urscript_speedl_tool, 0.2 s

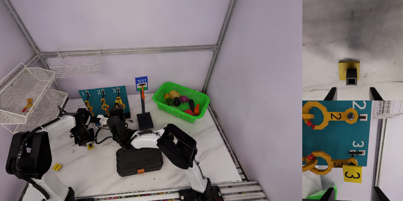R -191 591 516, -20 4 98, -2 -100 4, 48. L -374 776 405, 0 100 0, 92 0 40, 38. Camera 822, -1 72 70, 100 1 0

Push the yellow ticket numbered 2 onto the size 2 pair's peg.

speedl(in_tool([0.000, 0.000, 0.000, 0.00, 0.00, 0.00]), a=5) # right
rq_move(122) # right
speedl(in_tool([0.006, 0.001, 0.026, 0.01, -0.02, 0.00]), a=5) # left
rq_move(151) # left
